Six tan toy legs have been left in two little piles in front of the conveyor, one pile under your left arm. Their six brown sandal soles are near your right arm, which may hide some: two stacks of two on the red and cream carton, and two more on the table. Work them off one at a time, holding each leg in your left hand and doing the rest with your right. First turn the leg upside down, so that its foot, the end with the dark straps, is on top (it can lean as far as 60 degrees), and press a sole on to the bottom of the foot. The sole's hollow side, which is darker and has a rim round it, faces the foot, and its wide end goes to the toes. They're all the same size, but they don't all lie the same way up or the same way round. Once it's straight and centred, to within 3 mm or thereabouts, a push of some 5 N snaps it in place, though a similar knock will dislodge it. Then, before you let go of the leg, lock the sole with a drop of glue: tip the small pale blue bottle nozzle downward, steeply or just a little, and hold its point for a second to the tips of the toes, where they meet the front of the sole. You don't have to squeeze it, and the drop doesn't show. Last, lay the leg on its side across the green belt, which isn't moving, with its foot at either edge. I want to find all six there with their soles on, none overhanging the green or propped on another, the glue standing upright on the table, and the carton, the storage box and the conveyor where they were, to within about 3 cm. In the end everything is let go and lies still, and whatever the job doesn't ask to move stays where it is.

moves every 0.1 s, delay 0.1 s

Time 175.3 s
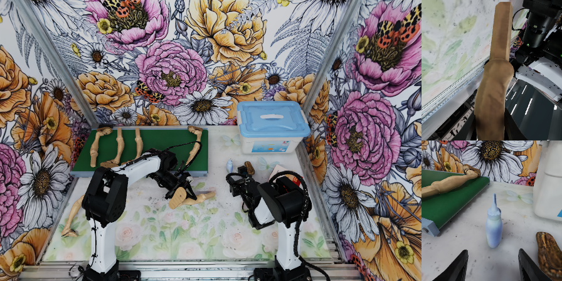C550 R528710380466521592594500534057 L485695337578541452559425532029

L499498500
L499498500
R499502502 L499498500
R498504505
R495506513
R493504521
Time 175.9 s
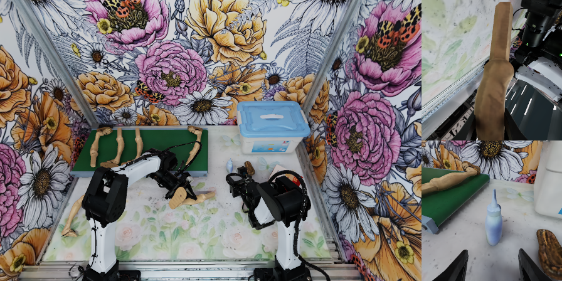C550 R529712380467523591594500534057 L485695337578541452559426532029

R490500530
R489501532
R489503529
R490505525
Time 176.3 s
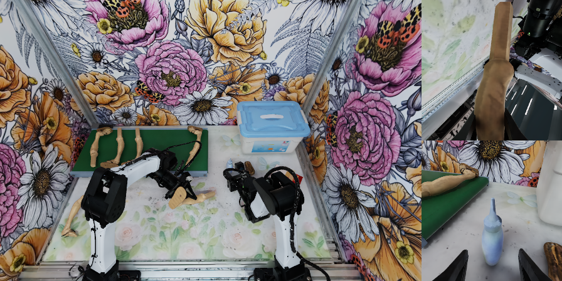C550 R526712388467520592594500534057 L485694337578541452558425531029

R493505518
R494504514
R496503508
R497503505
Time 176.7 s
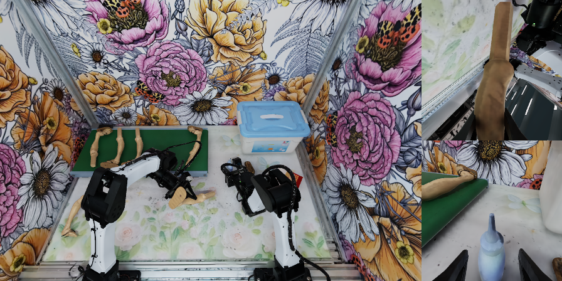C550 R524713394467520592594500534057 L485694337578541452558425531029

R497502504
R497501504
R498501504
R497500504
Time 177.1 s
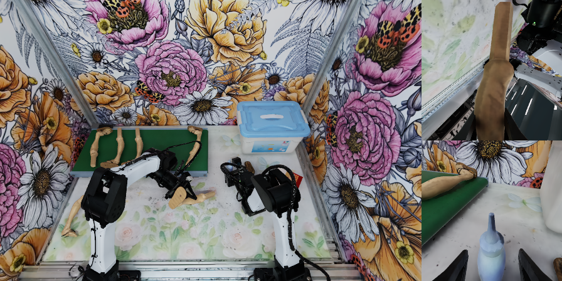C550 R524714394467521592594500534057 L485694337578541452558425531029

R498500503
R498501501
hold
hold
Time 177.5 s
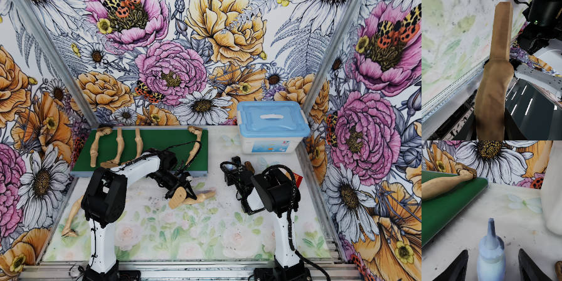C550 R524714395467521592594500534057 L485694337578541452558425531029

hold
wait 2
R499499500500500501495
R500499500500500501495
R500499501500500501494
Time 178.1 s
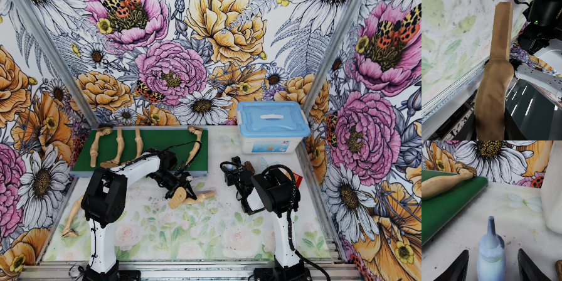C550 R524714395467522592594500534053 L485694337578541452559425531029

R500499500501500500494
R499499500501500500494
R500500500500500500494
R501499500500500501494
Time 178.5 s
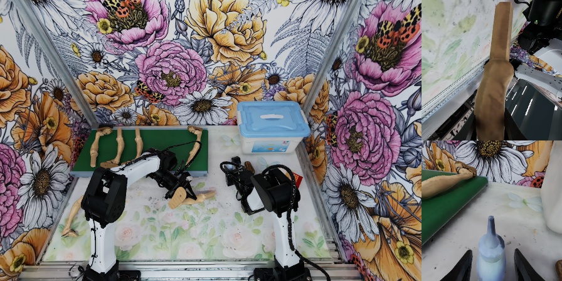C550 R524714395467522592594500534046 L485694337578541452559425531029

R501498500501500501494
R499498500501500500494
R499498500501500500494
R500498500501500500494
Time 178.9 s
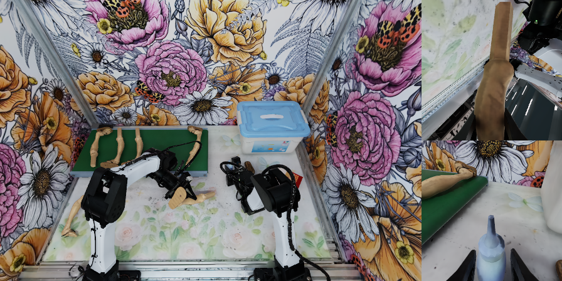C550 R524714395467522592594500534036 L485694337578541452559425531029

R501498500501500500494
R500498500501500500494
R500499500500500500494
R500500500500500500494
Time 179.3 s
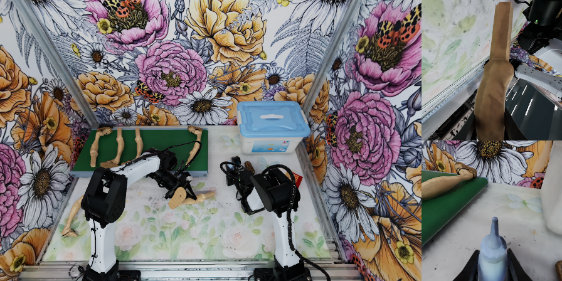C550 R524714395467521592594500534030 L485694337578541452559425531029

R500500500500500500495
R500500500500500500495
R501497497499500500507
R502494495
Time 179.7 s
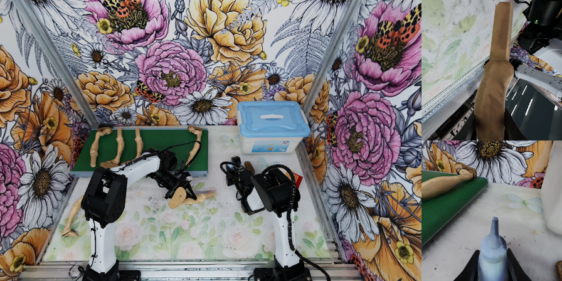C550 R524714395467521592594500534029 L485694337578541452559425531029

R501482487501497496500
R500471480503495492500
R492455475511489484500
R483445474518484477500
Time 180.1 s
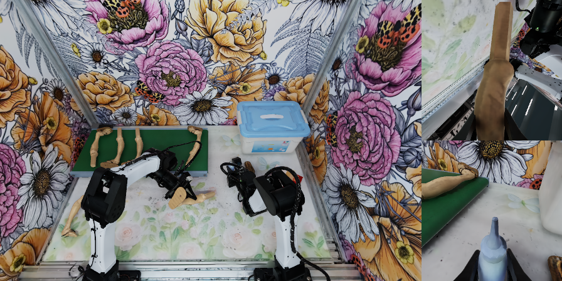C550 R525709391466521592593495535029 L485694337578541452559425531029

R473447470524479470500
R465452467527476465500
R461456466531475463500
R461456466534476462500
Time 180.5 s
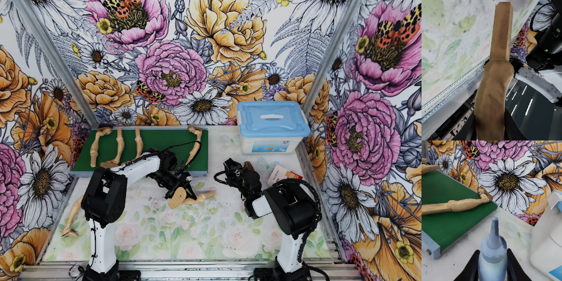C550 R518691384454509588580462546029 L485694337578541452559425531029

R462455465538478463500
R462453464540479464500
R462453464543481466500
R463453464545483467500
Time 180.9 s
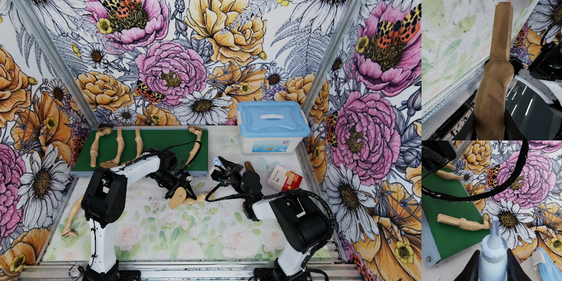C550 R506677375436496577551423538029 L485694337578541452559425531029

R462451466547485469500
R462447467550486472500
R464442468551488476500
R466443468550490479500
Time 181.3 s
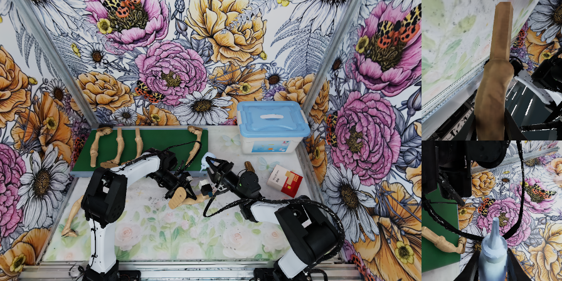C550 R493662364421483559518402497029 L485694337578541452559425531029

R472452470543493485500
R477460471536495491500
R484482476523497494500
R489495479514498497500
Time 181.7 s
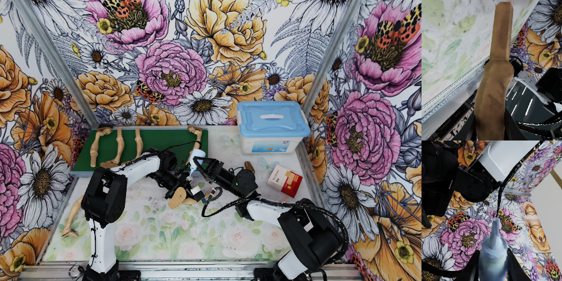C550 R485652357415475546509406466029 L485694337578541452559425531029

R493502485507499498500
R496510489503499498500
R498510494
R499508497
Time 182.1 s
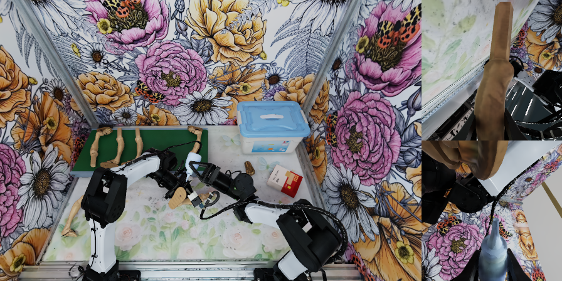C550 R483652353413473541508410458029 L485694337578541452559425531029

R500505498
R500504498
R500504498
R500505498
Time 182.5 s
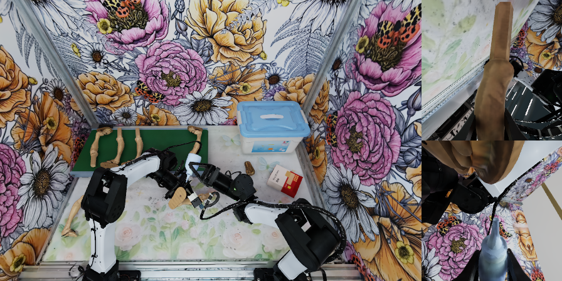C550 R483652352413473541508410457029 L485694337578541452559425531029

R500504498
R500502499
hold
hold
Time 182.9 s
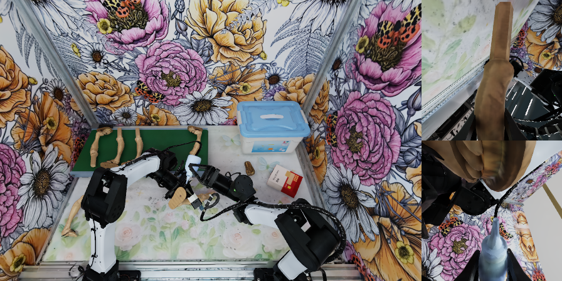C550 R482653352413474541507410457029 L485694337578541452559425531029

hold
R501499499
R501499498500501501500
R500501495
R499502492
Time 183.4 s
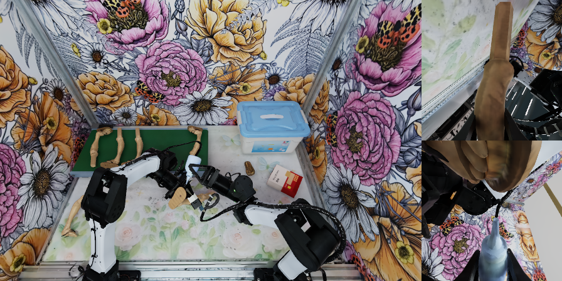C550 R482654352413474542506409458029 L485694337578541452559425531029

R498503490
R497502489
R496501491
R496500493
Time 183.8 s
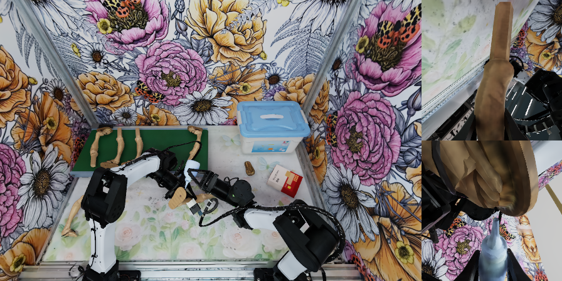C550 R481657348413475542506409459029 L485694337578541452559425531029

R497499496501501501500
R498501498
hold
hold
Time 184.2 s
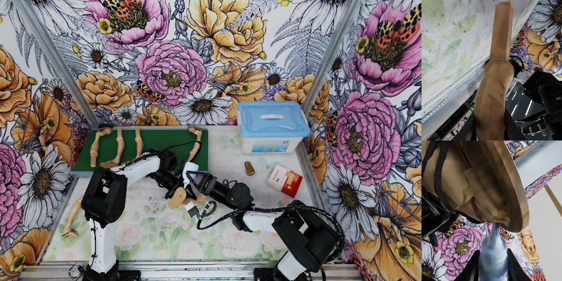C550 R480657347413474542506409458029 L485694337578541452559425531029

hold
hold
hold
hold
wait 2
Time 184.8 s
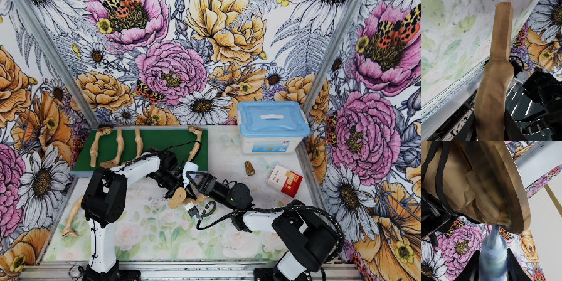C550 R480657346413474543507409458029 L485694337578541452559425531029

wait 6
R500499501500498500500
R501500502
R504496508499497499500
R506494513498497498500
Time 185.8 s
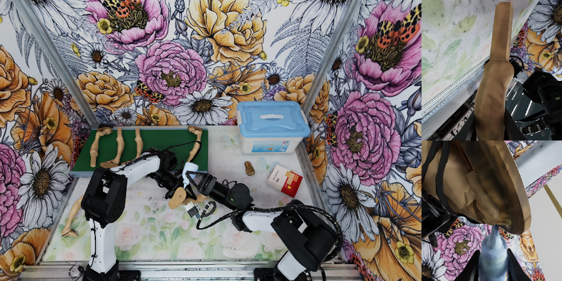C550 R480657346413474542507410458029 L485694337578541452559425531029

R510486521494498500500
R513478526490500503500
R517479527481501509500 L493502505505502502490
R522483527474502514500 L486504509511504504490
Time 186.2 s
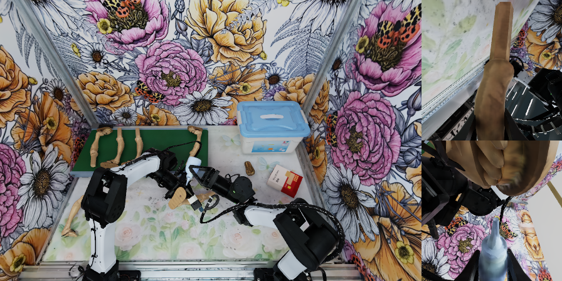C550 R483655353413476544507407463029 L485694337577541452559425531029

R528505530464504519500 L472502524521505508490
R532522534456506522500 L460499539529505511490
R536537537452509525500 L449494556537503514490
R538551539449511526500 L443492564542502516490
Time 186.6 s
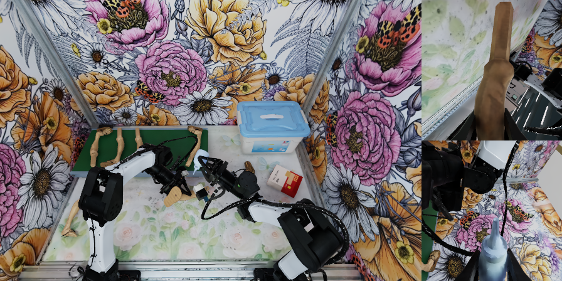C550 R491656361419478555522403493029 L477695345573554458565426517029

R539555539450513529500 L441492570543501519490
R541552538452515532500 L442492574544500520490
R541549537455517534500 L445496580544499522490
R542548537457519536500 L445498584543498523490
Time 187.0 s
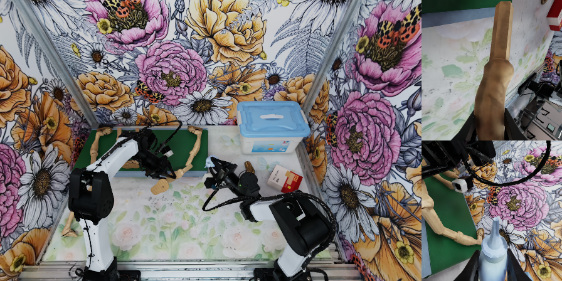C550 R501675372432493573545418535029 L460693364563576484576436493029

R542547536460521538500 L447499588542496524490
R543548536462523540500 L447501592541494525490
R541544536467524539500 L448506594538492526490
R539539537472524537500 L448510596535490526490
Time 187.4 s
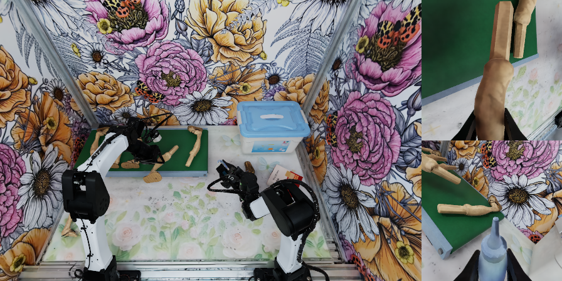C550 R513694382449509586575456549029 L445693385545588515588458478029

R531528533481521530500 L451515594531490525490
R524523528487517524500 L453516589529489524490
R515518520493511515500 L462515575524491519490
R510514515497507510500 L470512563521492515490
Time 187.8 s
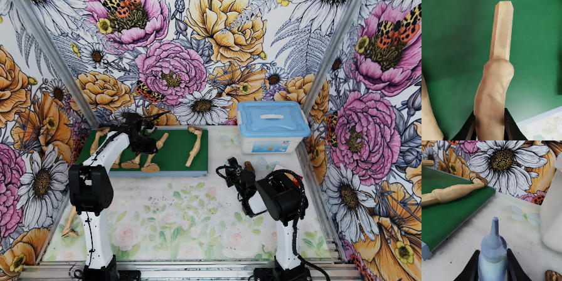C550 R522708391464519591592489538029 L431702407522590538597485479029

R507509512500504506500 L479509549517495511490
R505507510501503504500 L485509539514496508490
R504503509502502503500 L488508531512497506490
R504501509502502503500 L490511526510498504490
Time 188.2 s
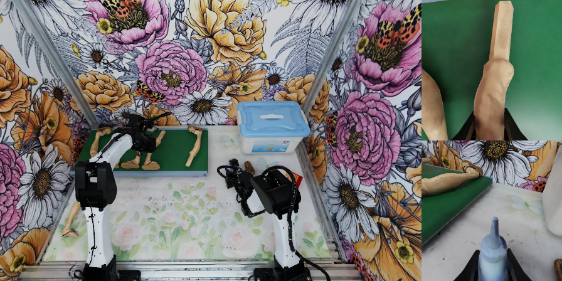C550 R522713392466521592593493537029 L428706413516589544598492481029

R504498508502502502500 L491512521508498504490
R505498507 L491513518506498504490
R505498506 L491510517506498504490
R505498506 L491506517506498504490
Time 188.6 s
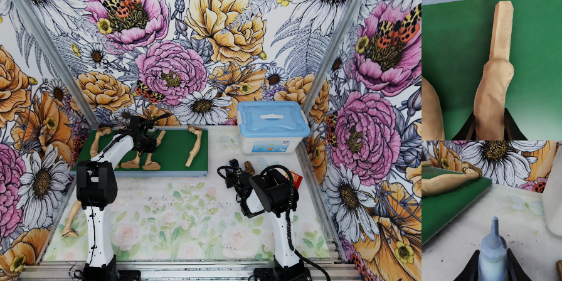C550 R522714392466520592593493536029 L428709415515588545598493481029

R505499506 L492504518507498504490
R505499506 L492504518507498503490
R504499506 L492504518507498503490
R503499504 L492504517506498503490
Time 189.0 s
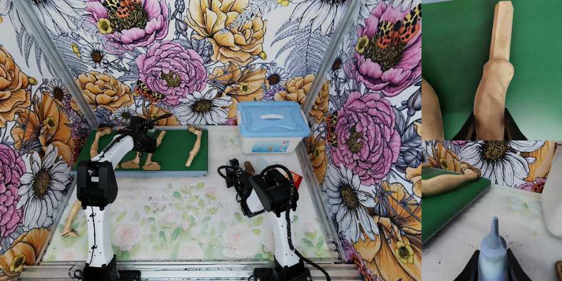C550 R523714393466519592593493535029 L428709415515588546598493481029

R501499502 L493503515505499503490
L494501512505499502490
L496497509504499502490
L498497505
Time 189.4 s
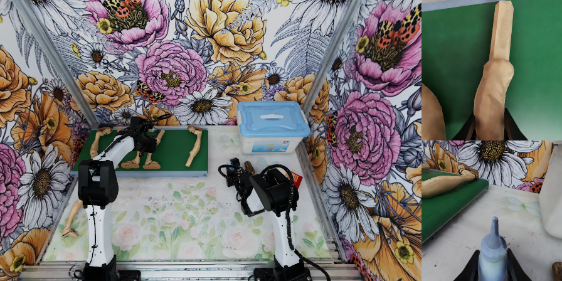C550 R524713394467519593594494535029 L427711418513586549598495482029

L499497503
L499497503
L499497503
L499498503
L500498503
L500498502
L500498502
L500498502
L500498502
L500498501
hold
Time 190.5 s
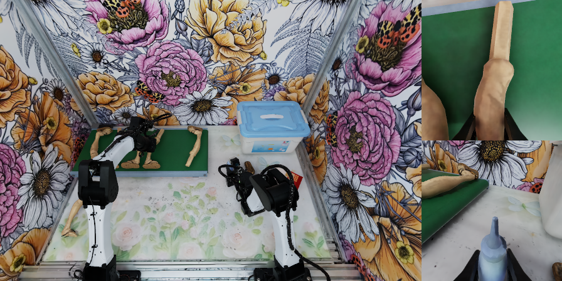C550 R523713394467519593594494535029 L426711418512586550598496483029

hold
hold
R500500500500500500526 L501499500500501500521
R499500500500499500526 L501499500500501500521
R500500499500499500515 L501499500500501499519
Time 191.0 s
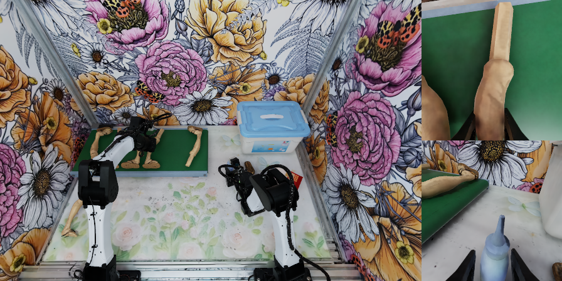C550 R523713394467518593594494535053 L426710420511585552599498483048

L503502496498501498500
L503504493496501498500
L502505493496501498500
R501498496 L502501491496501499500
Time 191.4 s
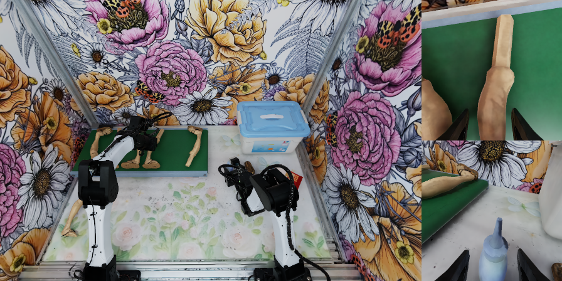C550 R524713394467518593594494534054 L426709420510584553599498483049

R502495493501500501500 L501497489496501499500
R507495484500501501500 L500484486496501499500
R512494476499502501500 L500472483
R524491475496509502500 L493458479501502500500
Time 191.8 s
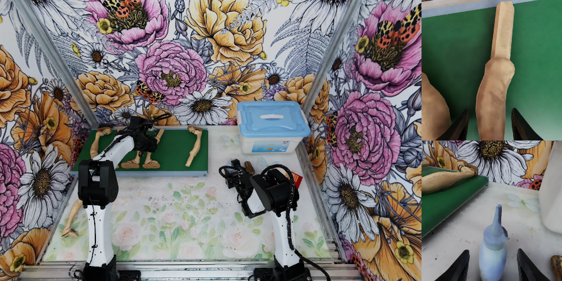C550 R525715391467521592594494534054 L425710418510587549598498483049

R533488478493516504500 L487446476505503501500
R546489486489527504506 L473449464506503502500
R556497490484535503506 L463461453505503503500
R555500495484536502507 L454481441502503504500
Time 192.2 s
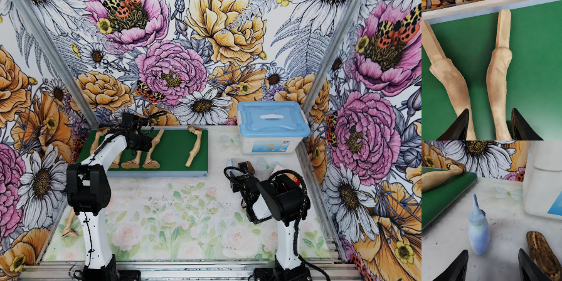C550 R533711385480526594598499521058 L420699410510586550598500481049

R551501496485534500505 L452492438501503504500
R537500499489525499500 L452496437501504504500
R526496501493518499500 L454495439503505504500
R517497499496511499500 L455495441504506505500
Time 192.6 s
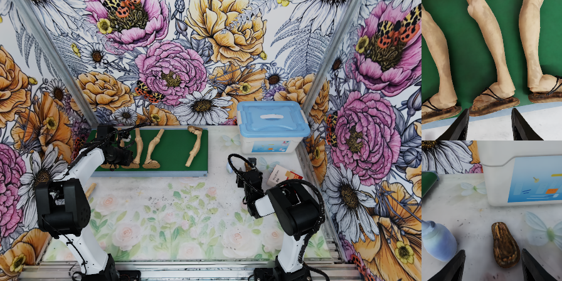C550 R545710386506537593600501494063 L403698389505588547598504482049

R511497499497507499500 L456497441505506505500
R508495499499505499500 L457500441505507505500
R506492500501504500500 L458503441505507505500
R505490501502503500500 L459505442505508505500
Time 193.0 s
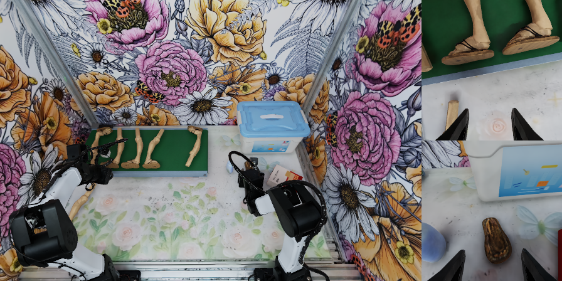C550 R548711385511541590599499488063 L385699368501588548598509482049

R504489502502503500500 L460507443505508505500
R503490502502502500500 L461508443505508506500
R502494501 L462510443505508506500
L466510448505506505505
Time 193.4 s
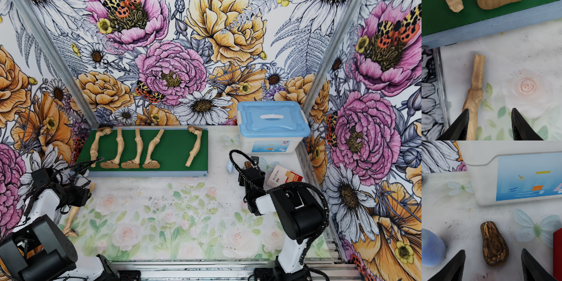C550 R548709386513540591599500486063 L368703347496587549598514484049

L469510452505504504505
L481507466504503502500
L490505476504502501500
L501502490504503499500
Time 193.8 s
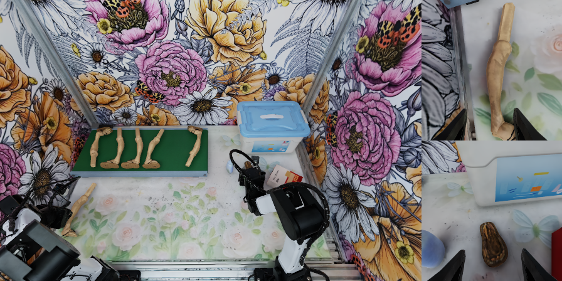C550 R549709386513540591599500486063 L354706330490586550597519487054

L508502497503503498500
L510502500503503497500
L511502501503502497500
L511502501503502497500
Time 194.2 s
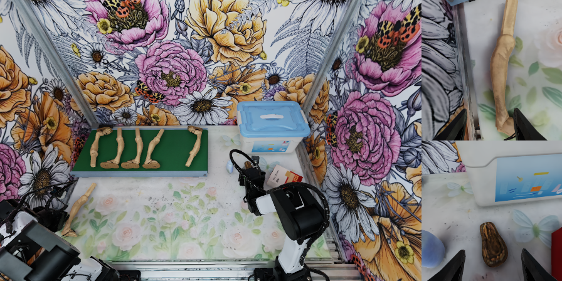C550 R549709386513540591599500486063 L353706329490585551597520486054

L510502500502502497500
L508501500502501498500
L505498500
L503498500
